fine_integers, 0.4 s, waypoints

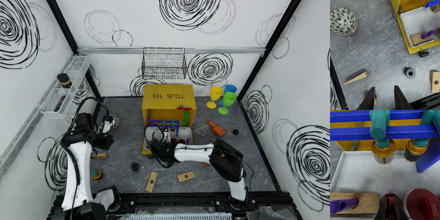R 313 46 80, 77 -1 -64, -1 -100 -1, 11. L 239 327 228, 44 -16 -88, -33 -94 1, 28. Camera -119 63 901, 64 -2 -77, -1 -100 1
31290,4608,8018,-28437,239,-13334,1081,23944,32730,22820,29243,-4997,7211,2779

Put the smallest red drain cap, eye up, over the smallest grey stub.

30526,4332,8361,-28576,187,-13215,2794,20908,29225,19395,29681,-3875,6956,3723
